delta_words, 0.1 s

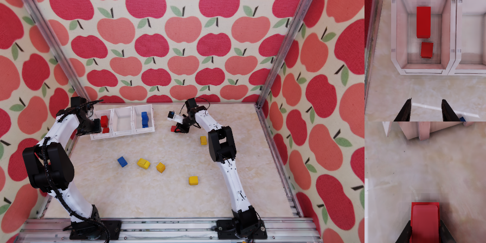R -43 857 655, -62 77 13, 21 1 98, 31. L -458 740 560, -8 92 39, 99 1 17, 41. Camera 873, -1 77 64, 100 1 0

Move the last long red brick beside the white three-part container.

R up 6 near 1 tipaway 0 close 16 L right 0 tipaway 0 close 1
